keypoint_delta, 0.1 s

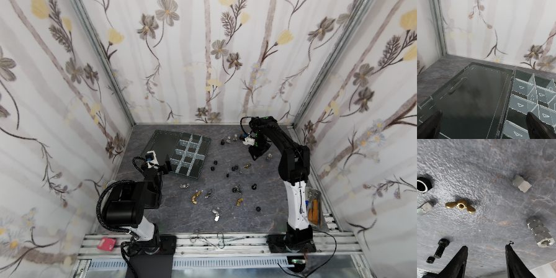R 291 816 545, 8 99 -12, 79 1 62, 42. L -250 775 499, -11 16 98, 98 -12 13, 93. Camera 907, 1 77 63, 100 -2 0

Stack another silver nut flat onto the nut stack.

R454498474522498481509499508 L500500500
